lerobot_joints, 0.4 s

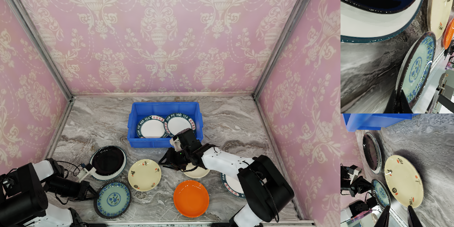R joints 35 91 49 -11 -35 52, 250 -14 93, 7 75 -66, -6 -66 -75, 26. L joints 30 87 33 -66 36 47, 132 265 38, -5 -71 -70, -10 -69 71, 6. Camera -118 -49 887, 63 0 -78, 0 -100 -1
{"right_j1.pos": 34.8, "right_j2.pos": 90.9, "right_j3.pos": 48.6, "right_j4.pos": -10.7, "right_j5.pos": -34.9, "right_j6.pos": 51.6, "right_grip.pos": 28, "left_j1.pos": 30.1, "left_j2.pos": 87.3, "left_j3.pos": 33.2, "left_j4.pos": -65.8, "left_j5.pos": 36.3, "left_j6.pos": 46.8, "left_grip.pos": 7}

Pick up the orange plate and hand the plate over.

{"right_j1.pos": 21.3, "right_j2.pos": 85.9, "right_j3.pos": 47.3, "right_j4.pos": -37.2, "right_j5.pos": -46.4, "right_j6.pos": 21.6, "right_grip.pos": 28, "left_j1.pos": 29.2, "left_j2.pos": 82.5, "left_j3.pos": 40.7, "left_j4.pos": -73.5, "left_j5.pos": 40.4, "left_j6.pos": 36.7, "left_grip.pos": 0}
